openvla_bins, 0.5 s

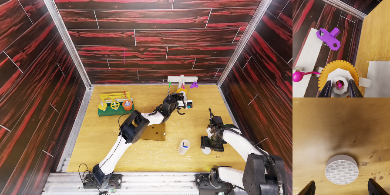R 375 306 835, 0 63 77, 98 15 -12, 75. L 249 -13 955, 65 -54 53, 25 82 51, 22. Camera 885, -1 -63 -77

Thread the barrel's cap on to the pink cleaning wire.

128 128 128 128 128 128 202 128 126 129 128 128 128 0
